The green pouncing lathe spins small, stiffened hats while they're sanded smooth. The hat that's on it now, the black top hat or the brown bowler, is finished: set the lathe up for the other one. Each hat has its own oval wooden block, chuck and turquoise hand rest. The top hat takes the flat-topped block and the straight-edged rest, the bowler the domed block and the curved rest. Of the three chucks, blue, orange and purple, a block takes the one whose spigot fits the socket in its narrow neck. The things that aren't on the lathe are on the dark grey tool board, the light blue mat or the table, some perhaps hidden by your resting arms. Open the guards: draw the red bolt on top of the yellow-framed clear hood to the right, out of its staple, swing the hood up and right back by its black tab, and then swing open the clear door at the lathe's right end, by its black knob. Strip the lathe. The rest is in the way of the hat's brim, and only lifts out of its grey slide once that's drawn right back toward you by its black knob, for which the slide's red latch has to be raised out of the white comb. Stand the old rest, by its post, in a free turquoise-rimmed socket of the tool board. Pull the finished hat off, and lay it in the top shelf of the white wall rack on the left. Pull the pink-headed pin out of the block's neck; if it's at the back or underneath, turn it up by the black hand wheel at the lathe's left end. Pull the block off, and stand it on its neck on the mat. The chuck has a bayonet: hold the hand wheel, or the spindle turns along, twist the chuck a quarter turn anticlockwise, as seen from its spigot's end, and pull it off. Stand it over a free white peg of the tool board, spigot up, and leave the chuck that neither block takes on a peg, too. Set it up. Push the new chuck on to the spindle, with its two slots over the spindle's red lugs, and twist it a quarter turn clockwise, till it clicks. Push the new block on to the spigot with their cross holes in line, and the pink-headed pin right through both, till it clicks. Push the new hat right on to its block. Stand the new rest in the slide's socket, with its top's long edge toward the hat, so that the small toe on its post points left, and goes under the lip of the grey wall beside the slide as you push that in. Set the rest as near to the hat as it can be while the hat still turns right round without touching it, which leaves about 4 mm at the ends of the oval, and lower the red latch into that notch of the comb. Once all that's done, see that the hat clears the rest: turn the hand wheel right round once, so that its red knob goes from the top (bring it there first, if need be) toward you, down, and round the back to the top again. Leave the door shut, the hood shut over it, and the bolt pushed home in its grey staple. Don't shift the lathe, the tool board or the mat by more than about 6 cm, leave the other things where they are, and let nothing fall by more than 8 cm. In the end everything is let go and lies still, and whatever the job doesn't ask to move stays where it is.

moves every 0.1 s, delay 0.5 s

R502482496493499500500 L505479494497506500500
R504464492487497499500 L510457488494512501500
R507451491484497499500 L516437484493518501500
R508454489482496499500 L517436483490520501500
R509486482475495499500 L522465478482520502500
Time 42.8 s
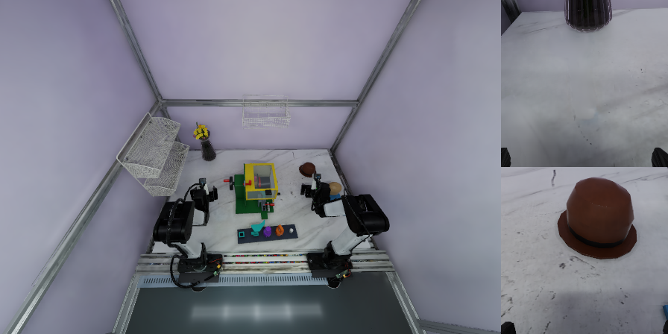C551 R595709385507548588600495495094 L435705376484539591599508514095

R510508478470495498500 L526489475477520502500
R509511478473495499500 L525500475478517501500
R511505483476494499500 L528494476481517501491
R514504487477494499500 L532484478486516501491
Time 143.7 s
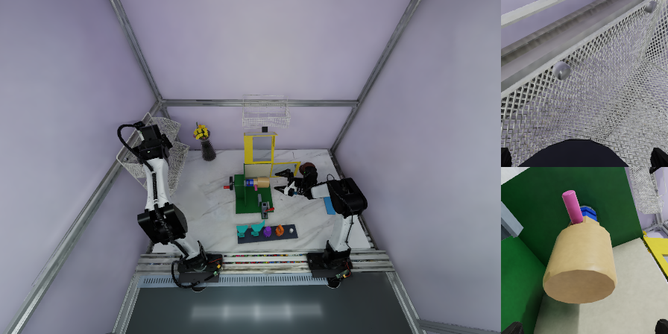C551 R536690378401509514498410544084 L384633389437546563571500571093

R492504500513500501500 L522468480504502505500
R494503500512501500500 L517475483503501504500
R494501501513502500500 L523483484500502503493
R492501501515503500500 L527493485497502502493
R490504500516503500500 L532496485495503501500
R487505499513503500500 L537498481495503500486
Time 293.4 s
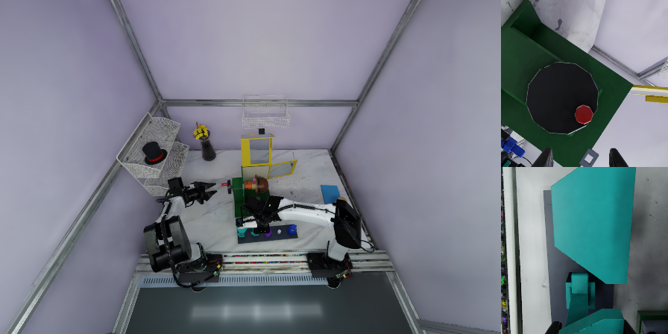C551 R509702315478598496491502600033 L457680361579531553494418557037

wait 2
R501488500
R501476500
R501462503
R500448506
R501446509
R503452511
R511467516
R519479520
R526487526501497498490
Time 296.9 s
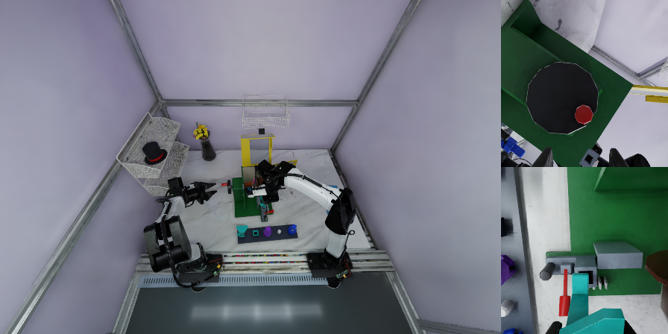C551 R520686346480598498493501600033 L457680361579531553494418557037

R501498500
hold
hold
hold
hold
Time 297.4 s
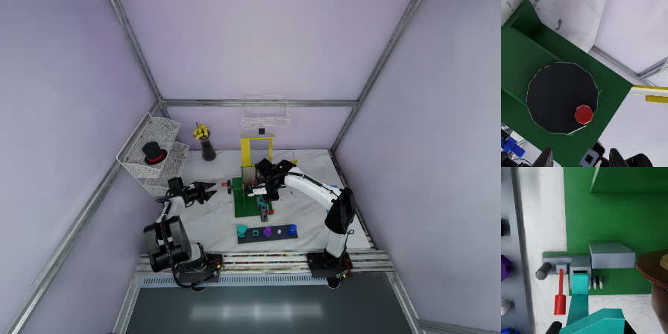C551 R520685348479598499491499600033 L457680361579531553494418557037

hold
R498501501499500501490
R498504501498499502490
R498506501
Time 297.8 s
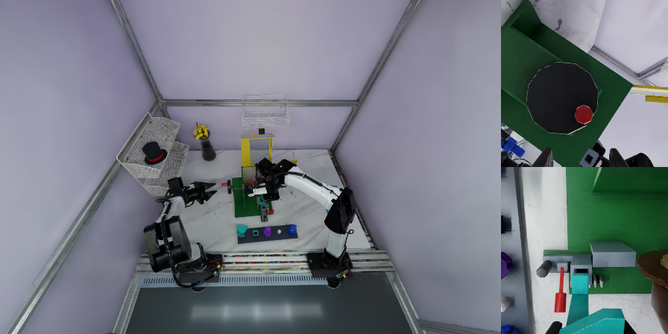C551 R521685347480598498490500600033 L457680361579531553494418557037

R499508500
R498507500
R499507499
R499506499
R500506499
R500506499
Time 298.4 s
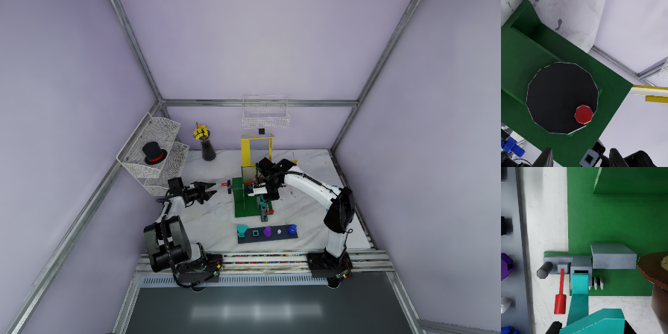C551 R520685348478598497490501599033 L457680361579531553494418557037

R500506499
R500505499
R500503500
hold
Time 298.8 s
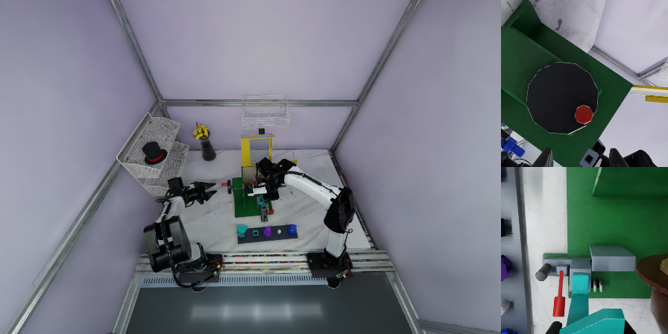C551 R520685348478597497489501599033 L457680361579531553494418557037

hold
hold
hold
hold
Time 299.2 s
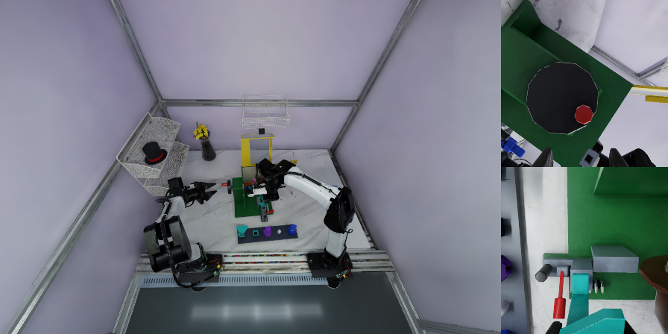C551 R520687348478598496489502599033 L457680361579531553494418557037

R500503499
R500505499
R500505499
R499504500
R499505501
R499503501
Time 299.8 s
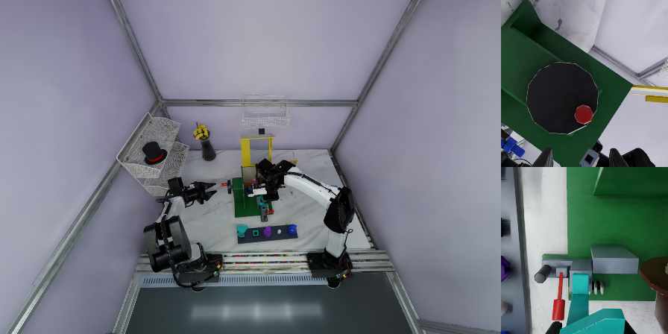C551 R520687348478597496489501599033 L457680361579531553494418557037

R498502500
R498499500
R498498500
R499498500
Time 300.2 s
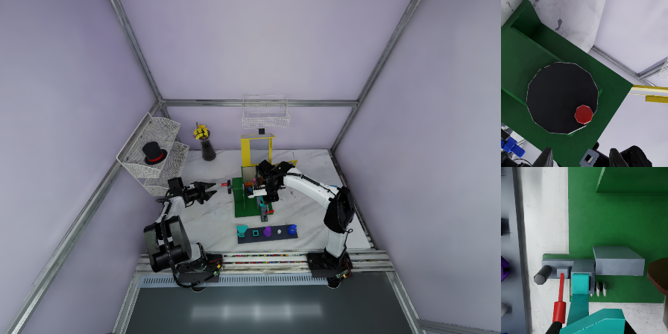C551 R520690347479598496489502599033 L457680361579531553494418557037

R499498500
R499498500
R499497500
R499497501
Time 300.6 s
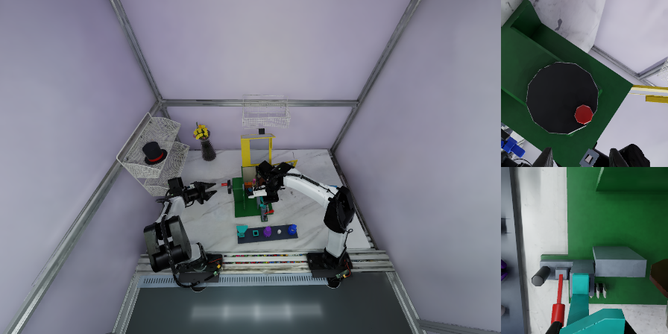C551 R520690347479598496489502599033 L457680361579531553494418557037

R499497501
R499497501
R499497500
R499498500
R499498501
R500498501
R500498500
R499498500
R499498500
R500498500
R500498500
R500498500
R500498500
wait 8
R500506500
R500512500
R500518500
R499522500
R499517500
R499512500
R500511500
R500511501
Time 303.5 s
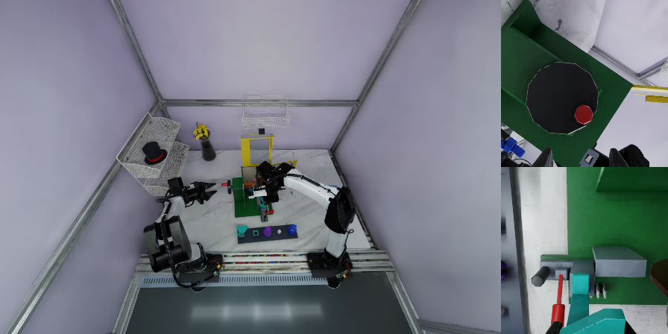C551 R520692347478597496489501599033 L457680361579531553494418557037

R500511501499501499516
R500511500499500499516
R501511500499500498511
R503507499498500497500
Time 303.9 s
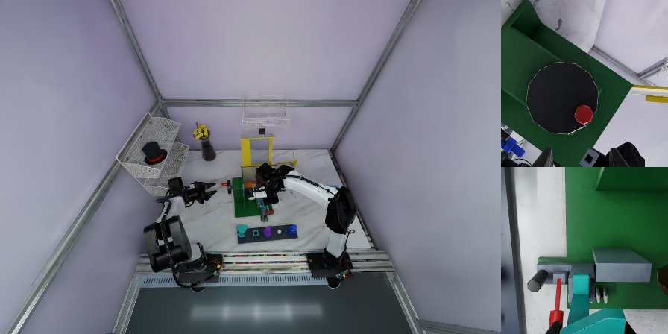C551 R520693347478597497489501599033 L457680361579531553494418557037

R503506499498501497500
R503506498498500497500
R503504498
R503502499
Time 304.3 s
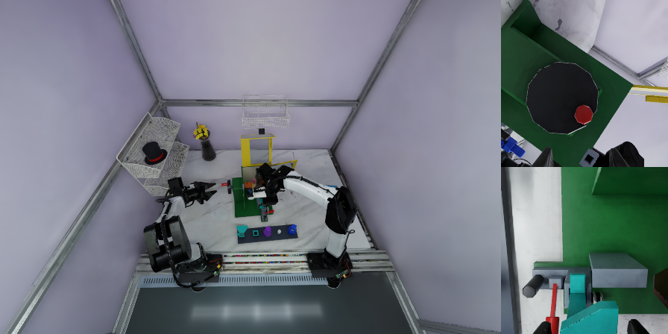C551 R519694348476597498489500599047 L457680361579531553494418557037

R507481500
R511461501
R509458501
R510467500
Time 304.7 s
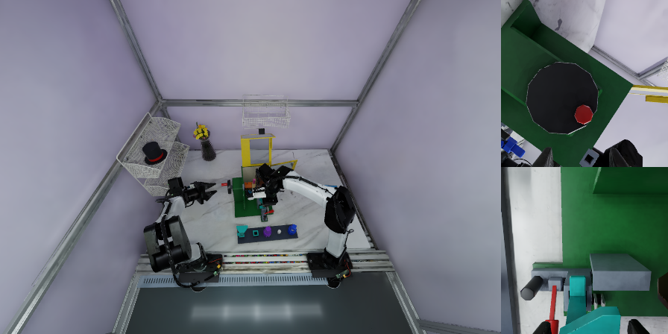C551 R520696348477597497489501599047 L457680361579531553494418557037

R521483501500499499488
R530489506500499499488
R534489513501499502477
R533490512502498504483
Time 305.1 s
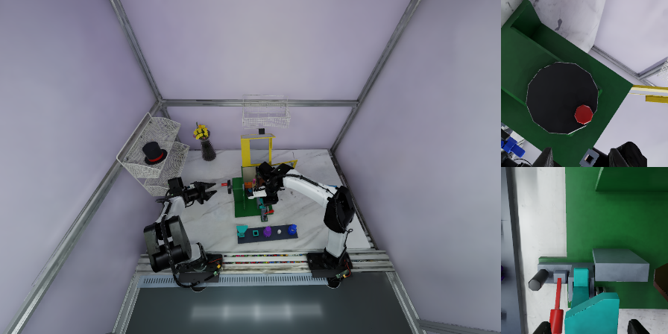C551 R520689349477597497490501600047 L457680361579531553494418557037

R525491511501497510489
R517492511501496514500
R509494516502496521495
R504495519503497527500
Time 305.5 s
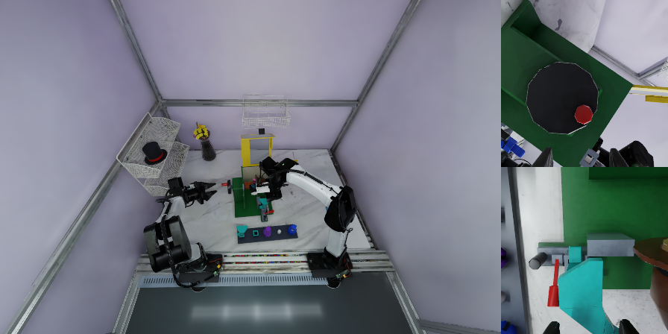C551 R527687352480598495493503600028 L457680361579531553494418557037

R498494520503497530495
R493492521504497533500
R488489521506496533500
R488490519505496532500
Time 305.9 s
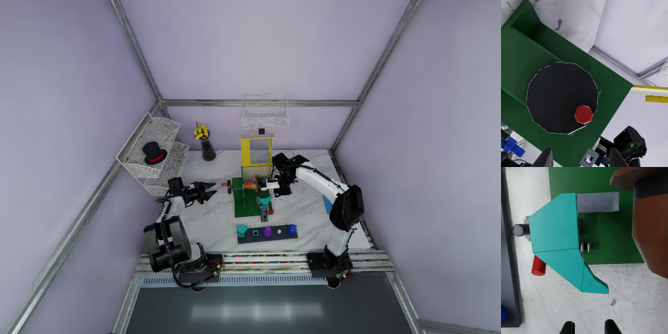C551 R537689356472596493495506600016 L457680361579531553494418557037

R488491519505496531500
R489494519504497530500
R490499518502497530495
R491500519502498531495
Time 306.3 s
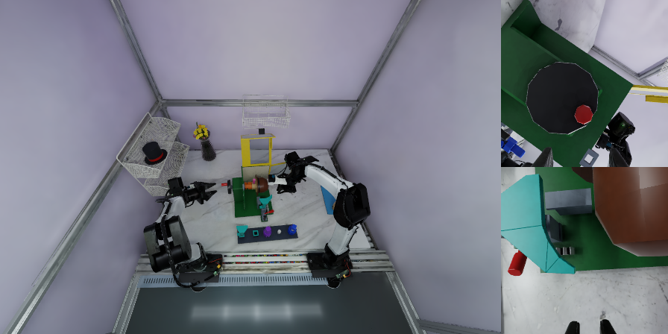C551 R540691362449586492496507600011 L457680361579531553494418557037

R490497518503498530493
R489495516503498528500
R484492511504498522500
R481491507504498517500
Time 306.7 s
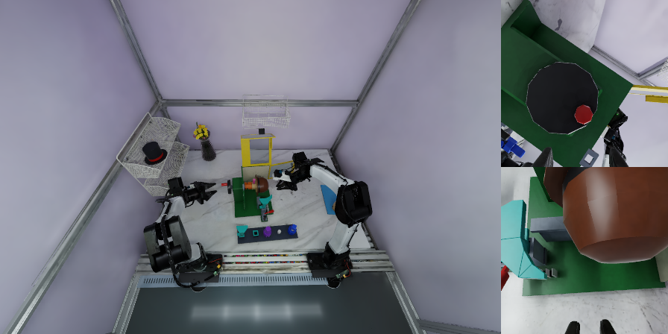C551 R539692368428569493496505600007 L457680361579531553494418557037

R479490503503499512500
R478491502502499508500
R481493499501499506500
R485494499501499504500
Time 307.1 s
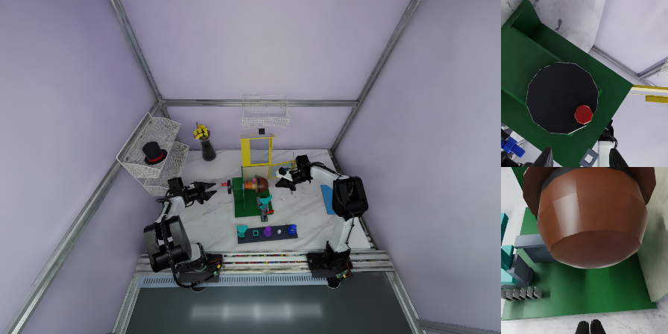C551 R537694373414551493495505600000 L457680361579531553494418557037

R488495499501499504500
R488495499501499503500
R487496498501499503500
R490496498
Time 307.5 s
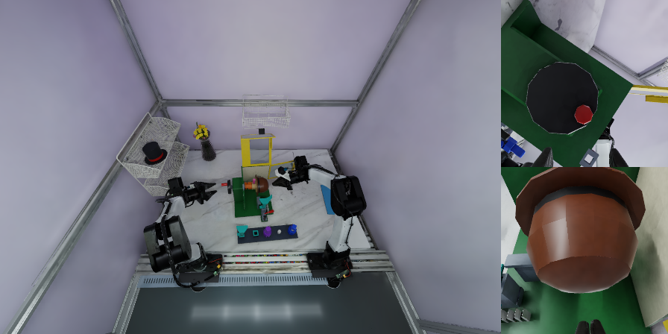C551 R532693374411545494495503600000 L457680361579531553494418557037

R491497498
R491497499
R492497498
R494497498
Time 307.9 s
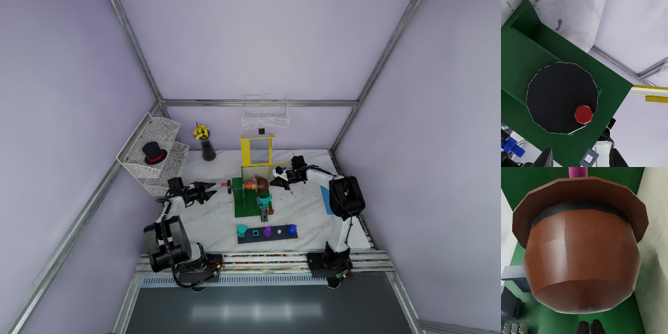C551 R529693374410544494494503600000 L457680361579531553494418557037

R495498498
R495498498
R495497498
R495497498
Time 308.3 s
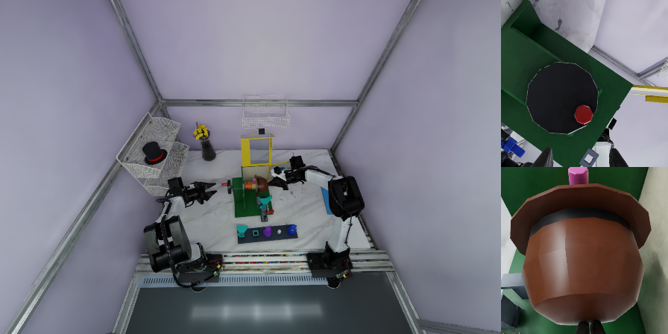C551 R527692374410543494495503600000 L457680361579531553494418557037

R495497498
R495496498
R495496497
R495496497
